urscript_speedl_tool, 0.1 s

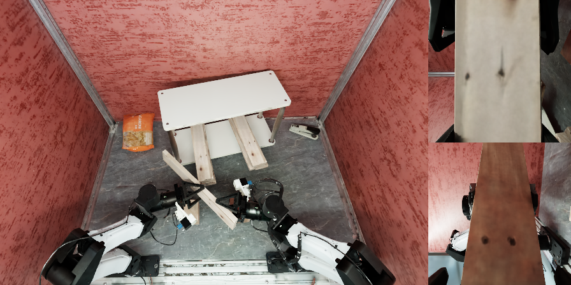R 7 785 258, -99 0 15, 0 100 0, 93. L -60 789 313, 97 1 25, -1 100 -2, 64. Camera 1005, -1 83 56, 100 2 0

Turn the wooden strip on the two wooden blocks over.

speedl(in_tool([0.019, -0.003, -0.008, 0.01, 0.01, -0.02]), a=5) # right
rq_move(0) # right
speedl(in_tool([0.000, 0.000, 0.000, 0.00, 0.00, 0.00]), a=5) # left
rq_move(127) # left
